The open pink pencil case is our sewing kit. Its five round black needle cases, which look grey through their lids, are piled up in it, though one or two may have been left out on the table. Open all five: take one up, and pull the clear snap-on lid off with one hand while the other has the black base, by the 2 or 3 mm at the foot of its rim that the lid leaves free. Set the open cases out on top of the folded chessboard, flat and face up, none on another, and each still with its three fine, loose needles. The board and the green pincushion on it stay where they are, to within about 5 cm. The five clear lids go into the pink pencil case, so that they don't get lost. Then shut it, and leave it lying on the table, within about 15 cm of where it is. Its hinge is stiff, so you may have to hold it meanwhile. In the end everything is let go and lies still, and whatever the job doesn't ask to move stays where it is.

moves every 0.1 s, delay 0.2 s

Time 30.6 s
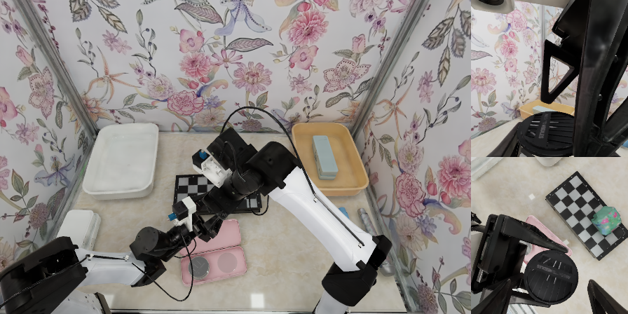C550 R490652345462588528559499581080 L493654346575465556560500420060

R498493500501500503500 L504487495502502497500
R497493500502500503500 L504486495502502497500
R497493500502500503500 L503485495502502497500
R497493500502500503500 L502487496502501497500
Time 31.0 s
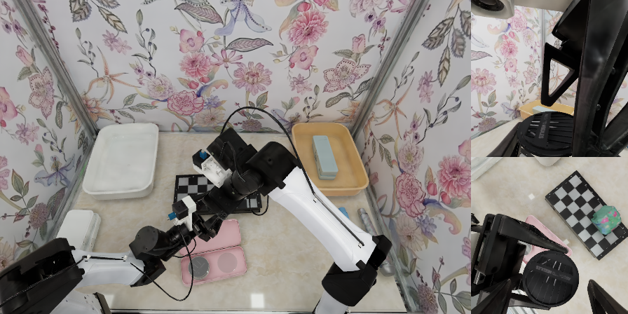C550 R490652345463588528559500580080 L493654346575465556560500420060

R498493501502500503500 L500492497
R499494501501500503500 L501498499
R500494501
R501495500
